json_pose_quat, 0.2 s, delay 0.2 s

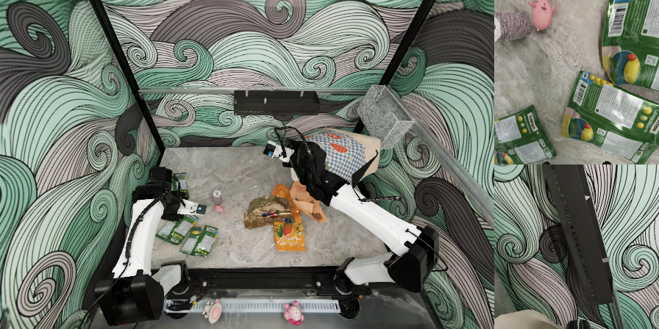R 389 -97 390, 98 15 -13, 16 -28 95, 3. L 222 302 185, 31 -12 -94, -93 15 -33, 29. Camera -153 60 887, 65 0 -76, 0 -100 0
{"right": {"position": [0.389, -0.097, 0.390], "rotation": [0.350, 0.572, 0.487, 0.561], "gripper": 0.003}, "left": {"position": [0.222, 0.302, 0.185], "rotation": [0.083, -0.635, 0.754, -0.149], "gripper": 0.029}}

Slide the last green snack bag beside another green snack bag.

{"right": {"position": [0.393, -0.111, 0.435], "rotation": [0.314, 0.599, 0.421, 0.604], "gripper": 0.000}, "left": {"gripper": 0.030}}
